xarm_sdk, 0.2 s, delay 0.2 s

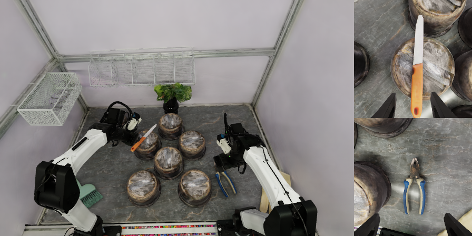R 228 -268 142, 19 9 -98, 28 -96 -4, 87. L 399 162 144, 43 -31 -85, -59 -81 0, 47. Camera -135 -46 893, 66 -1 -76, -5 -100 -2
right.set_servo_cartesian([227.7, -267.8, 141.9, -177.8, -12.1, 15.9])
right.set_gripper_position(802)
left.set_servo_cartesian([399.5, 161.6, 144.4, 179.8, -31.9, -35.7])
left.set_gripper_position(434)

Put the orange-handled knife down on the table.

right.set_servo_cartesian([227.6, -267.8, 141.8, -177.8, -12.0, 15.9])
left.set_servo_cartesian([402.0, 154.2, 106.9, 179.0, -31.4, -37.9])
left.set_gripper_position(437)
